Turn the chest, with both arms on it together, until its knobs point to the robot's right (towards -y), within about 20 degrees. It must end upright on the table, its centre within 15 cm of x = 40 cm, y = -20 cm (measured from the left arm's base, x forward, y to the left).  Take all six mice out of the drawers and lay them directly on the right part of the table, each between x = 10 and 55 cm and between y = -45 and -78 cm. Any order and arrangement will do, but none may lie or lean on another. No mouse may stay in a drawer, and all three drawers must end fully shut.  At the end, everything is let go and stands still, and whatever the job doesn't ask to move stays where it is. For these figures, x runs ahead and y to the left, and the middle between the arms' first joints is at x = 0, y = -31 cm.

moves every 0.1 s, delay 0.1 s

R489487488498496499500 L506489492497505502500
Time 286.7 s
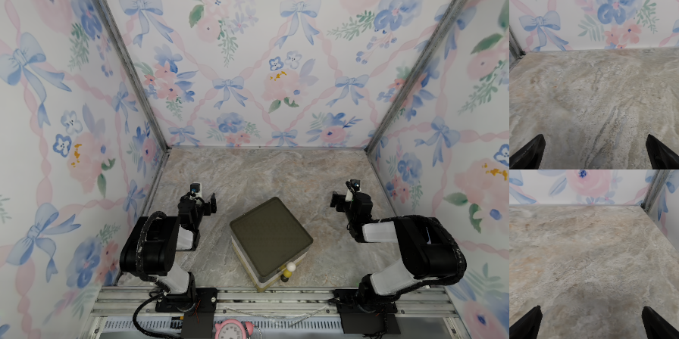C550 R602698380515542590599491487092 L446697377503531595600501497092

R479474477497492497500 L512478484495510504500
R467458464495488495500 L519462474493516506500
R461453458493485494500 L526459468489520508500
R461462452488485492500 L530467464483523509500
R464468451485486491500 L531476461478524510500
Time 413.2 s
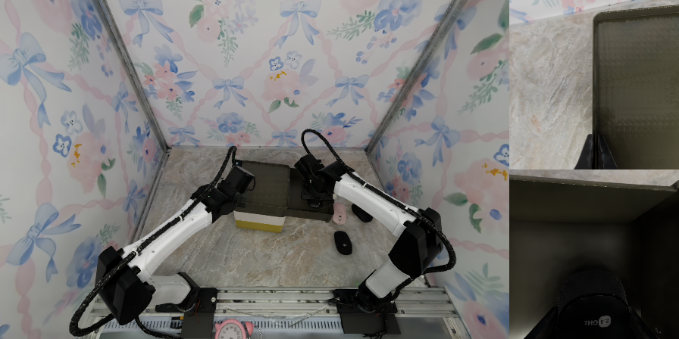C550 R561677364518590539598486488060 L483665359501573568599510487004

R499499502501500500495
R503483501500500500495
R506466500500500500506
R511440500
R514425498
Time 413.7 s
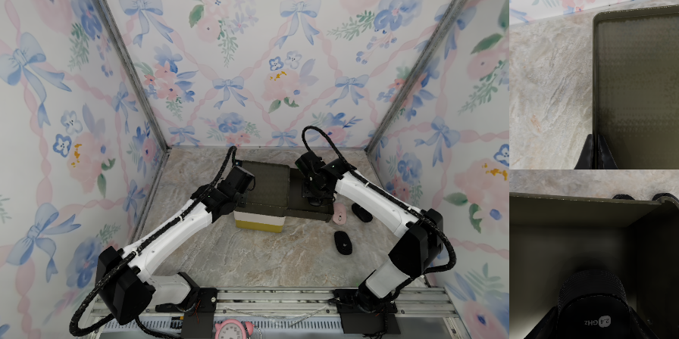C550 R560668365516589542599488489060 L483665359501573568599510487004

R537443484497496498500
R558471469493492496500
R573509456490487494500
R573520455492483496500
R559537464496479499500
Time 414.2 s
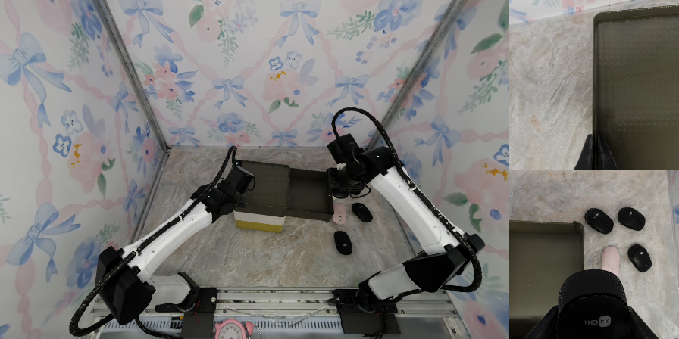C550 R583655355515590541599486494060 L483665359501573568599510487004

R545548477499477501500
R535559486501475502500
R532560492503474502500
R532556494505474503500
R533553496507473503500
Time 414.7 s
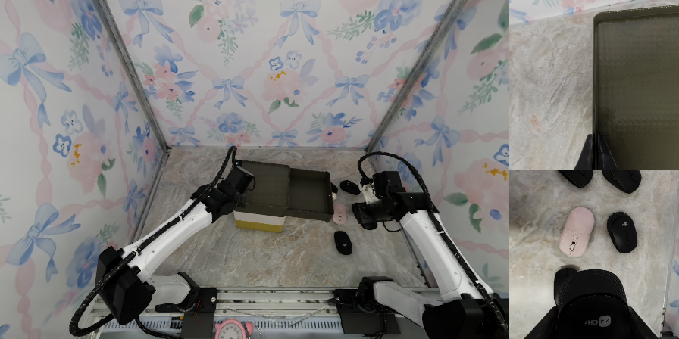C550 R605680340508593536598486512060 L483665359501573568599510487004

R532554497508473503500
R531556497508473502500
R521553503508475502500
R512550509509479501500
R503537514509483501500
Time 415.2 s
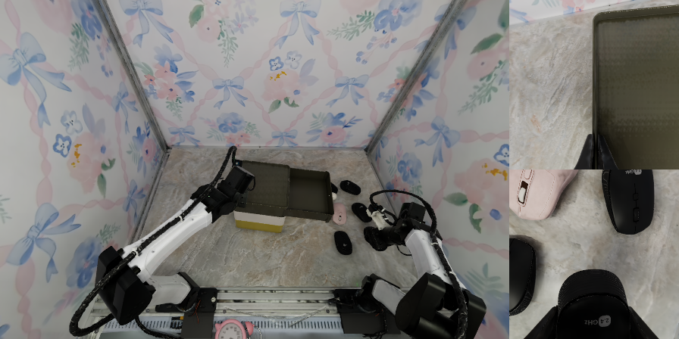C550 R619706332498594535595490531060 L483665359501573568599510487004

R500527515509489501500
R501514516509493501500
R500509513507496501500
R498506509505498502500
R497505506504498503500
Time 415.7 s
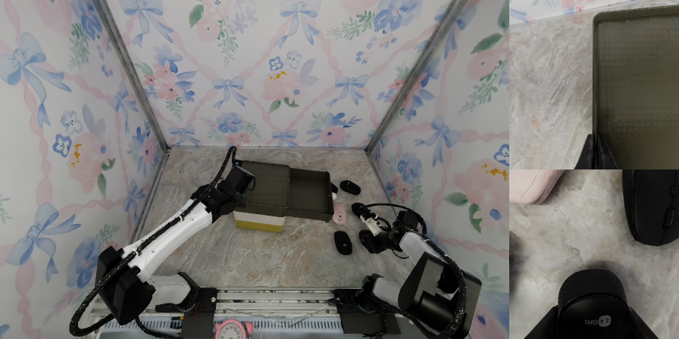C550 R620714335497591540591486539060 L483665359501573568599510487004

R495501504503499504528
R494497503502499505528
R494496502501499505516
R494497502501499505500
R494497502501499505500
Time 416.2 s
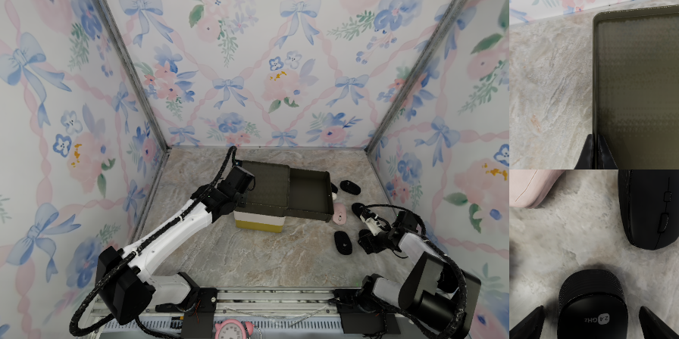C550 R620714336498591542591484539087 L483665359501573568599510487004

R494497502501499505500
R494497502501499505500
R494497502501499505500
R496497502501499504500
R498497502
hold
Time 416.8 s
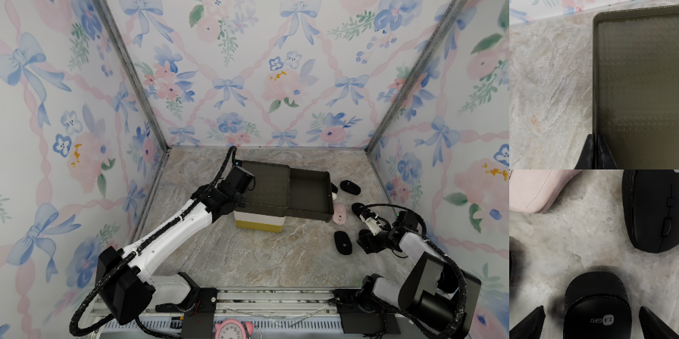C550 R619713336494590543591487539087 L483665359501573568599510487004

hold
hold
R501502499
hold
hold
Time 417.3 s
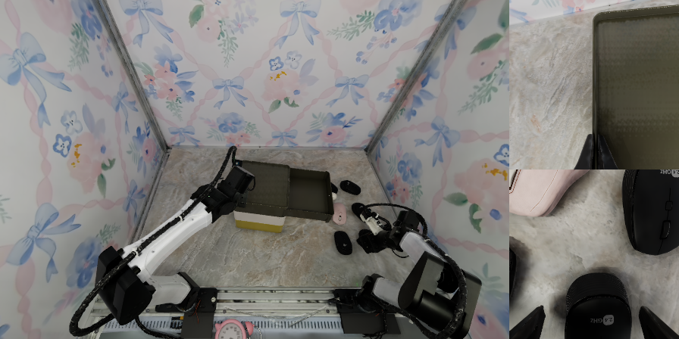C550 R619713336493590542591488540087 L483665359501573568599510487004

hold
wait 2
R500478500
R500456500
R488435508501494501495
R473430512500488504495
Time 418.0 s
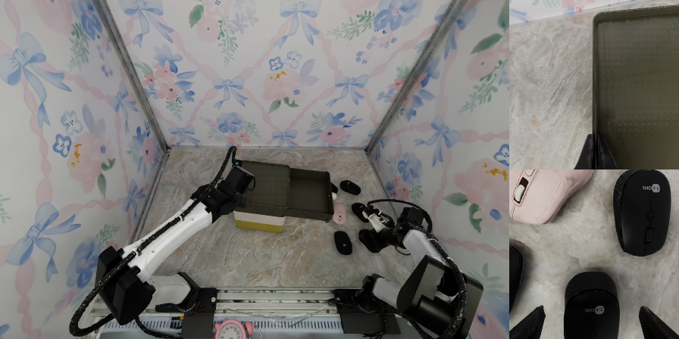C550 R621701339495589546591484539085 L483665359501573568599510487004

R454439514496480509494
R443447513493476512494
R439453515492474512494
R437455516493474512494
R436472516494474511494
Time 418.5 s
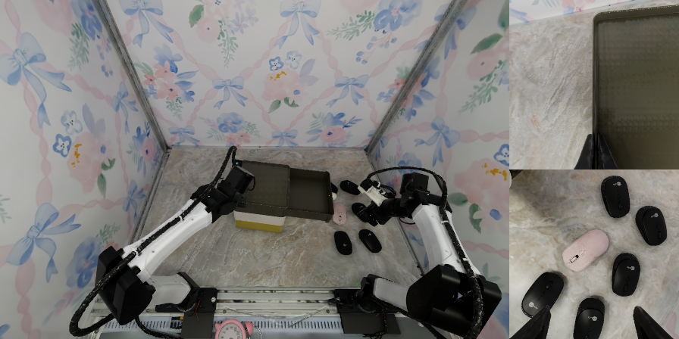C550 R603674352474587542574490566074 L483665359501573568599510487004

R436489516495475511494
R443507510496480511494
R450512507499484510494
R452508507504486512494
R448507508506486514494
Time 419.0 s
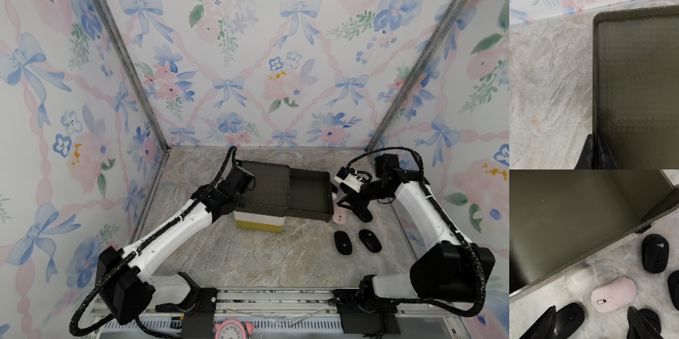C550 R581673359454583531554499584063 L483665359501573568599510487004

R440506509506485518494
R433503511507484521494
R426500512508483523494
R425497513508483524495
R430496512508484523495
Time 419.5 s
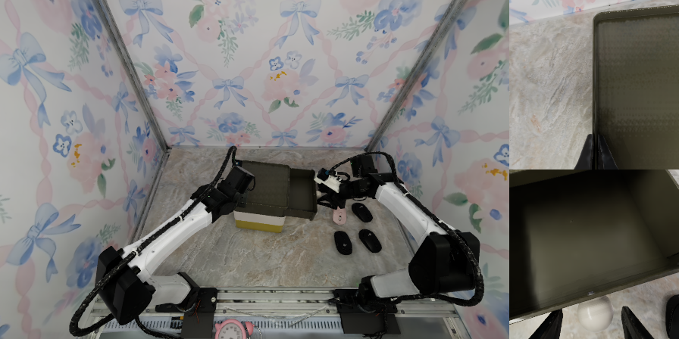C550 R558675362433570524534500594053 L483665359501573568599510487004

R436494512507485522500
R446494509506489517500
R454493508504492512500
R463493505503494508500
R468493505502496505500
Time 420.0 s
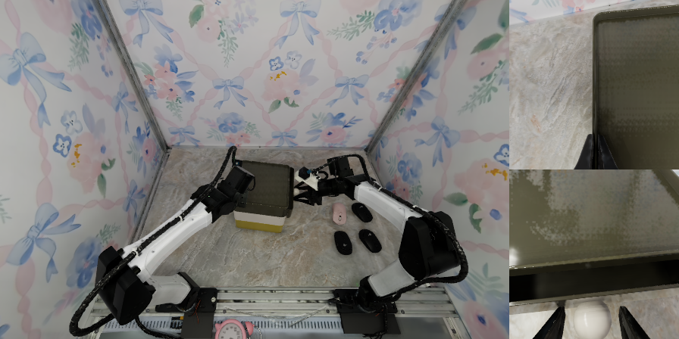C550 R538676366419557517520500598050 L483665359501573568599510487004

R477493504501497504500
R483493503501499503500
R498493501501499503500
R510493499502499503500
R510493499502498503500
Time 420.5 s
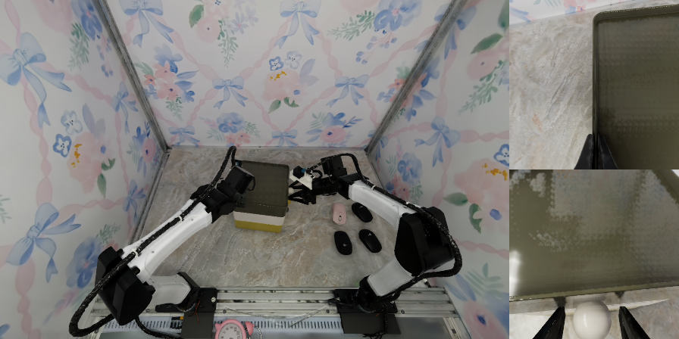C550 R536676366418556515519501598050 L482665359501573568599511488004

R507494497502498503500
R501494495
R498495494
R498495494
R498496495
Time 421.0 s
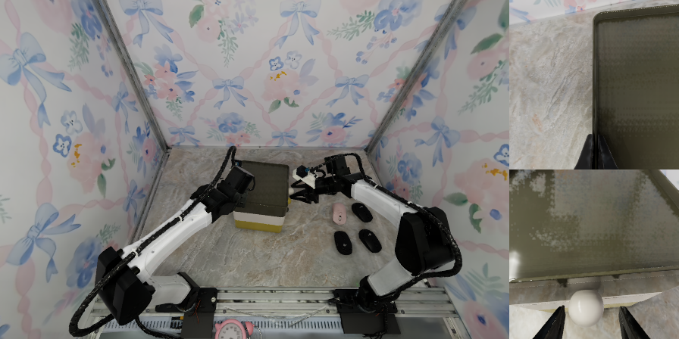C550 R538675367417554516518500598050 L482665359501573568599511488004

R499496495
R500497496
R500499497
R500502498
R500503499
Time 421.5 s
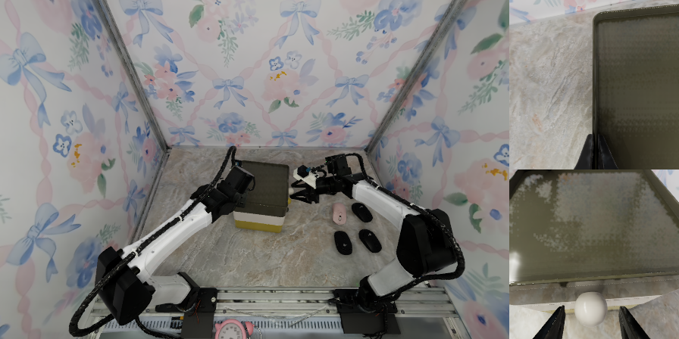C550 R538674366416553516518499598050 L482665359501573568599511488004

R500502499
hold
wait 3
R514499499 L501500501501501499520
R528498497 L501500501501501500520
R540492494500500500521 L502500501501500498515
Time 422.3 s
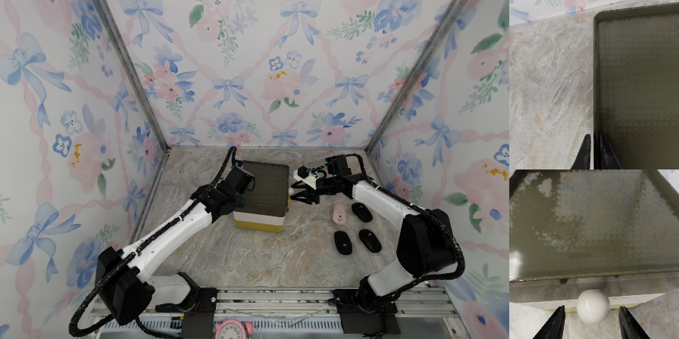C550 R540674366417553516518500598050 L481664359498573569598514488023

R545485492500500500521 L507501501500500496500
R537482489499498500525 L507481499500500496508
R529479490500496500515 L507461497500500496508
R520480491501496501515 L507448487501500495540
R516485491500496501508 L508436481506499493540
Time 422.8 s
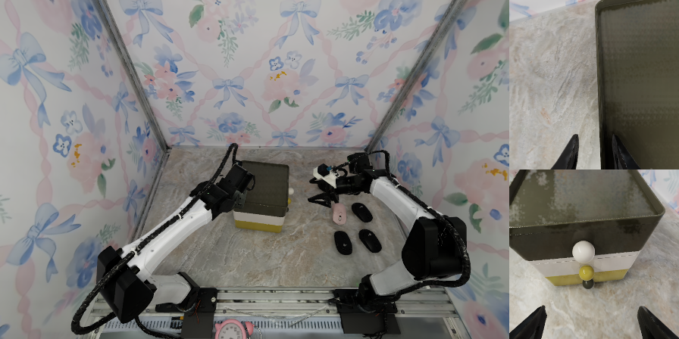C550 R556669365418554518520499598088 L480663354496580560597518482048

R509491492499497501500 L506434485512497490540
R503492495 L504438490514494488524
R500494497 L501448501516492487514
R499494499 L502453510517491487500
R499493501 L504457516518491486500
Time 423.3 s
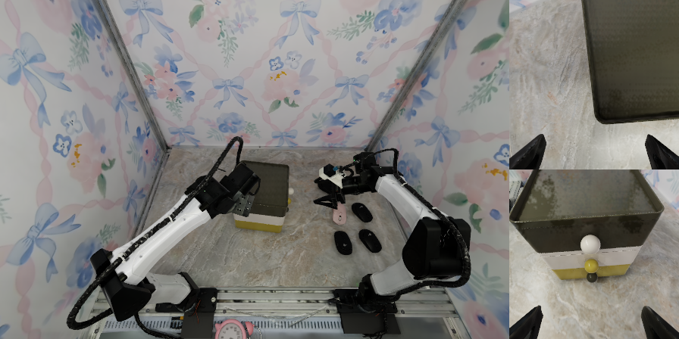C550 R559668363417554515518500598091 L480656344495583555595521477091

R500493501 L507456519519492485500
R500494501 L509456520520492484500
R500498501 L510455521520493484500
L510459520519494485500
L510468517515496487500
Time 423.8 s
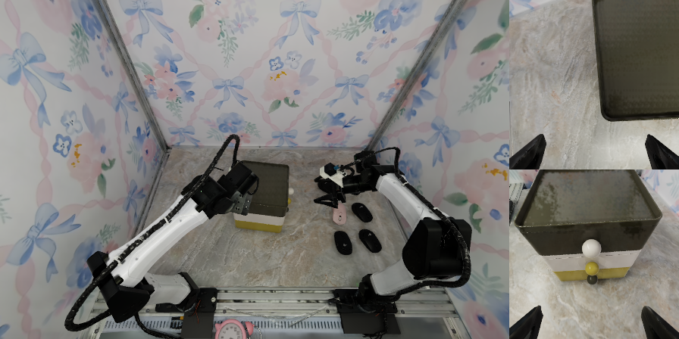C550 R558667363417553515517500598091 L479650346496579561597518483091

L510481514511497491500
L511490512507499494500
L510494509504500496500
L507497507502501497500
L505499504
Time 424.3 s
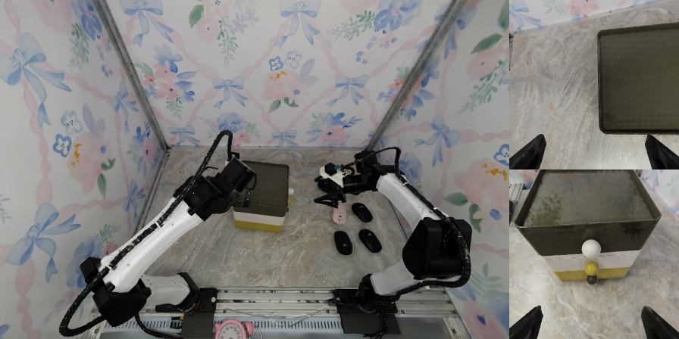C550 R558666363417553515518500598091 L481645349500573568598512487091

L504501503
L503503501
L502503500
L501502499
L500501498
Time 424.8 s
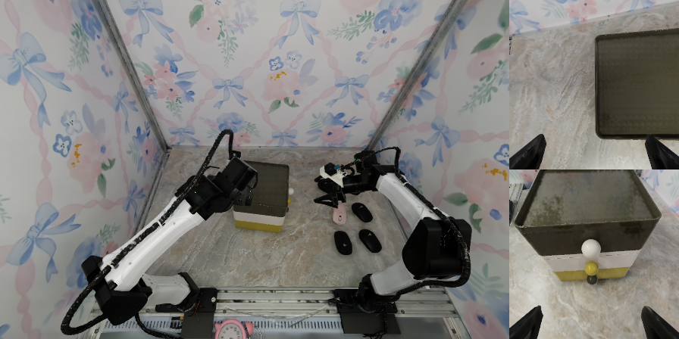C550 R558667363417553515518500598091 L482645350501573568599511487091

hold
hold
hold
hold
hold
